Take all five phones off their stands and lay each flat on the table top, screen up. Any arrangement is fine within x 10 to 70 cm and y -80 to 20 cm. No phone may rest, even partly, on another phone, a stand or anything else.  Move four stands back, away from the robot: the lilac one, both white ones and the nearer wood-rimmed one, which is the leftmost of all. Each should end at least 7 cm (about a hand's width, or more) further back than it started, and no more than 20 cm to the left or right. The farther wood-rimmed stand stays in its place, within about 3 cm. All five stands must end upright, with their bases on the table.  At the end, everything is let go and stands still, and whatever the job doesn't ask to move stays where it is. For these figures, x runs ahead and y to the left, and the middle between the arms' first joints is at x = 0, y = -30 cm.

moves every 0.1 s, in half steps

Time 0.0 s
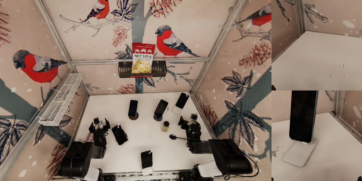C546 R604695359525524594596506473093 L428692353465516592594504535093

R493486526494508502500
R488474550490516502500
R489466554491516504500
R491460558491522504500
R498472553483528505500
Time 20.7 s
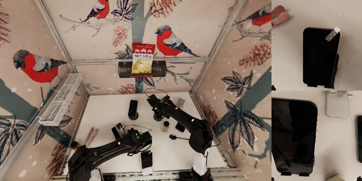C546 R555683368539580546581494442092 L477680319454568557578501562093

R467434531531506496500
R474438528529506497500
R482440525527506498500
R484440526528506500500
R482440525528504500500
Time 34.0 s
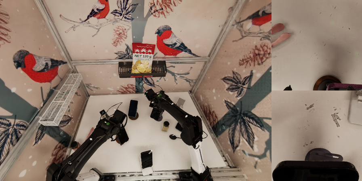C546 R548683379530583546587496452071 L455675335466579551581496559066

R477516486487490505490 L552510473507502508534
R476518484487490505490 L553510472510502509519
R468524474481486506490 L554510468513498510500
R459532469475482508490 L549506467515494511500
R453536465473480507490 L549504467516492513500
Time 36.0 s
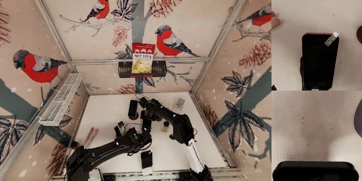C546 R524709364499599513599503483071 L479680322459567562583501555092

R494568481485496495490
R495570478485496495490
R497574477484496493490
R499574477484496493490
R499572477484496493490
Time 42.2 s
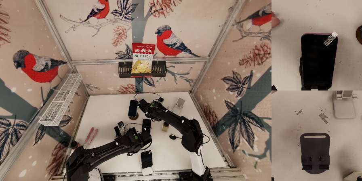C546 R545683368546570555577500436091 L479680322459567562583500555092

hold
hold
hold
hold
R509524511 L489520520
R519548525500498500500 L478538541503502501500
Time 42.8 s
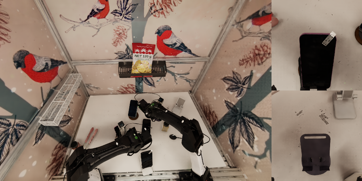C546 R545684368546569556577501436091 L479681323460567563584499554092

R517546526 L476538538
R521550537 L471546546
R518546545 L478544552503504503500
R516548539499494503500 L477542550505504502500
R515546537498494501500 L477538546503504503500
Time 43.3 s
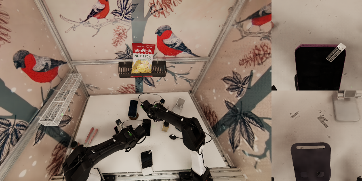C546 R551692373547568556577501436091 L473689331459567562584501555092

R507542534497494503500 L484534541505506502500
R504540531497494503500 L485530538
R502540525494496502500 L486526529
R501542519492496501500 L489522526
R500544517492496501500 L489522522
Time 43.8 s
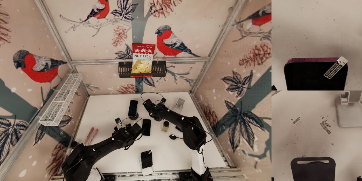C546 R553693377546567559577503436091 L471693336460565565585500553092

R500548515490496502500 L488524518
R501552513489496500500 L487526516
R500554511489496500500 L487526512
R500558511487496499500 L487526512
R500560511487496499500 L487528512
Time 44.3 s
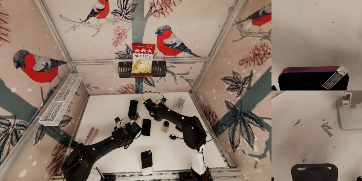C546 R554694379546566559577504436091 L470694338461565565585499552092

R499556509487496501500 L487528510
R499550507487496501500 L490526506
R495546504487494501500 L491522504
R495546504487494501500 L493520503
R495546504489496500500 L490520502
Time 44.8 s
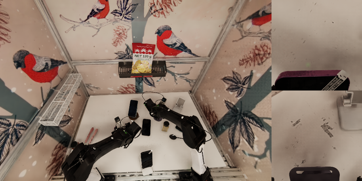C546 R554696380546566559577503437091 L470695339461565566585499552092

R494544502489496500500 L490520502
R496540501489496500500 L492518501
R498528501492498501500 L496510501
R498512501
hold
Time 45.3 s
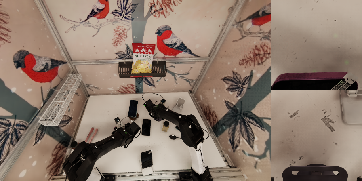C546 R554701380545570556578500438091 L469697339460565565585500553092

hold
R498496501
R498496501
R500496500
R501496502
R501496502
R501496502
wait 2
R500496500502500499460 L499500498500498500466
R500496500502500499460 L499500498500498500466
R501496502502500499470 L499500498500498500480
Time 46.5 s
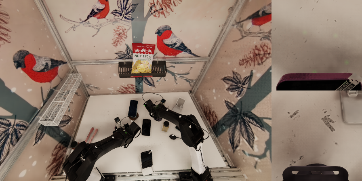C546 R554701380545570556578500438057 L469697339460565565585500553072

R501496502502500499486 L500500500500500500487
R501496502502500499487 L500500500500500500487
R501496502502500499487 L499500498500500500487
R501490502 L498494501
R501482502 L497488503
R500470500 L496470506
R503458501 L496454506
R501458502 L499442503
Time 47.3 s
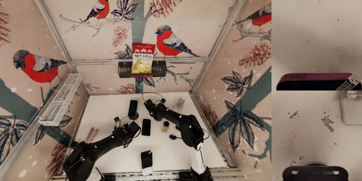C546 R554700380545570556578500438057 L468696339458566562585503553072

R503466501 L507434501
R502472499 L511434500507500495490
R504476499 L512438497507500495490
R502474499 L510444498509500494490
R503474501 L512448497509502494490
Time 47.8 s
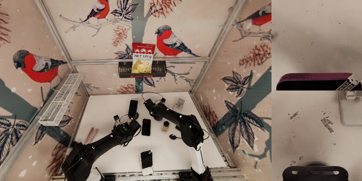C546 R554699379545570555578499438057 L468691338457567561584505554072

R501474502 L513448499510502494490
R501476502 L515446500510502494490
R501478502 L516446502510502494490
R503482501 L514452503510502494490
R501486502 L510458504512500493490
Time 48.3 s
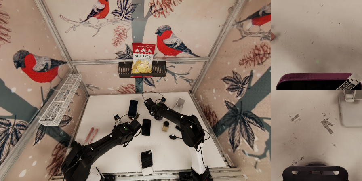C546 R554697380545570556578500438057 L468688337457567560584506554072

R501492502 L509462505512500493490
L511462506512502493490
L512462508512502493490
L512462508512502493490
L510466509510502494490
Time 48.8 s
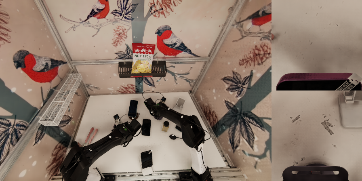C546 R554696380545570556578501437057 L469686337459567562584503554072

L505476507507500497490
L501488504
hold
hold
hold
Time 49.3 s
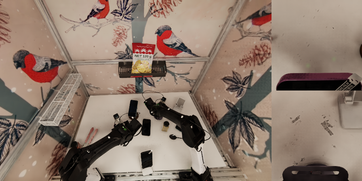C546 R554696380545569557578501437057 L470683338460566563585500553072

hold
hold
hold
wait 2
L500504500
R505500522 L501476491497500499490
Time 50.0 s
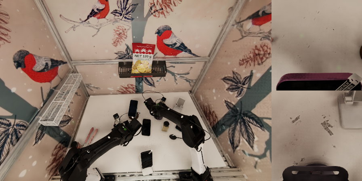C546 R554696380545569557578501438057 L470683338459565564584500554072

R506500543 L503448481495500498490
R505502539 L504450483
R511520554 L480476476484502492490
R512540562490498496490 L451508468471502486490
R506546553488498496490 L455516469470502484490
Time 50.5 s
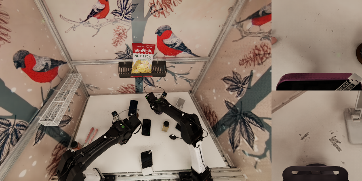C546 R556690391545567560577505436057 L468675337461569561584498555072

R507546555488496496490 L447538470462504481490
R506542553487496499490 L448564467454510477490
R500540548489494500490 L458566472459510480490
R495548541487494501490 L460566471460512475490
R496558534486494502490 L466562475459514469490
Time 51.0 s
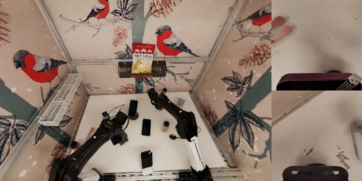C546 R559690402547565559577504436057 L455682333466583544582503557072

R492558527487494501490 L477556479466514470490
R491564515488494503490 L470558480466514469490
R491566504486494503490 L472562479464516465490
R488562503489494504490 L482554481470516469490
R487564501489494504490 L479562480468514470490
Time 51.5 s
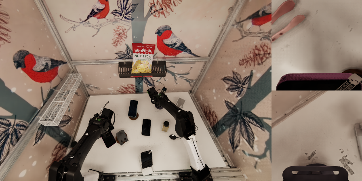C546 R559692404547566559577502436057 L443689331477594527581503558072

R487566501489496504490 L483574479465516467490
R487568501489496504490 L483576479467514466490
R487566501489496504490 L485586480473512470490
R487562501491496504490 L500592485480514471490
R487560501491496504490 L506594489483514474490
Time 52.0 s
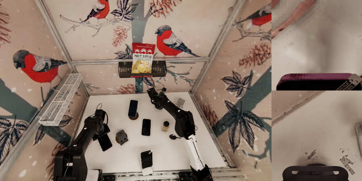C546 R559693405547566559577502436057 L436702328487599509583506556072

R487560501491496504490 L510570494491510478490
R489558500491496504490 L514558497496508480490
R490554497491496504490 L519552499501506482490
R493538499493498503490 L517556495500504483490
R494512500 L516556491498504484490
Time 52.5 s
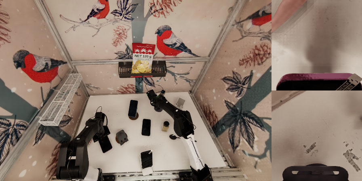C546 R558701404545569556578499437057 L435712328491599506585504553072

R497494503 L516542491498502486490
R499494503 L515536494498502486490
R499494503 L516534491498502486490
R499494503 L517536489497502486490
R499494503 L517538484497502486490
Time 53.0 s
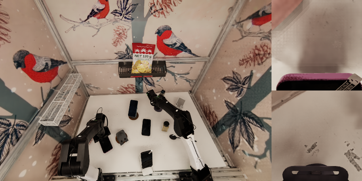C546 R558701404545570556578500438057 L435716329491599507585504553072

R501494502 L516532485497502486490
R502494499 L516530485497502486490
R502496499 L516530487497502486490
L517528484497502486490
R504498499 L517524483497502486490
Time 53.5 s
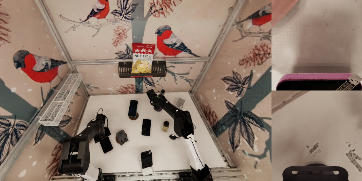C546 R558701405544570557578501438057 L435719330491599508585504553072

R503500497 L517520483497502486490
R503502497 L517518483497502486490
R503502497 L517518483495502487490
L517518483494502485490
L515514483495502487490
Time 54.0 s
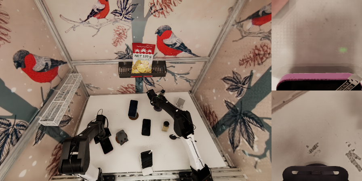C546 R558701405544570557578501438057 L436720328494600507585502553072

L511508489496500491490
L509504494498500494490
L504500500
hold
hold
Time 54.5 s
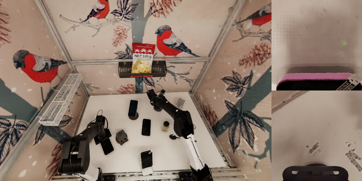C546 R558701405544570557578501438057 L437721327497600506585500552072

hold
hold
hold
R502498499502500499536 L498500501500500500522
R502498499502500499536 L500500500500500500522
R500496500500500500525 L500498500500500500517
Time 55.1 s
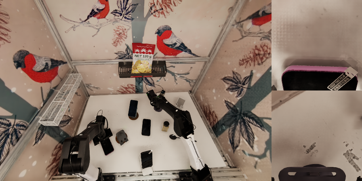C546 R559702404546569556578499437091 L437721327497600505585499552092

R497492503
R495492504
R495492504
R492478497 L499494503
R489466489 L499488503
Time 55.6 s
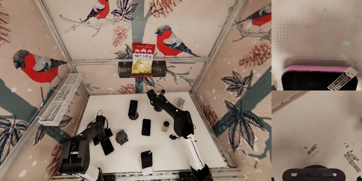C546 R558700405546569556578500437091 L437721327497600505585500552092

R485444480 L499478503
R482424473 L500468504
R483436474 L500470504
R502440467500498500500 L501450502
R525450460499498496500 L504432499505500502500
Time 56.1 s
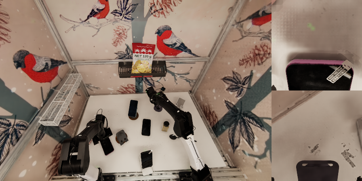C546 R557691402545569556578500437091 L437717327497600504585500553092

R556462458505500491500 L511418491510500504500
R573468466517500489500 L520418481514500507500
R586480474524502486500 L524424469513498510500
R563480496524500490500 L518448471507498508500
R557472503529500491500 L523454467512494513500
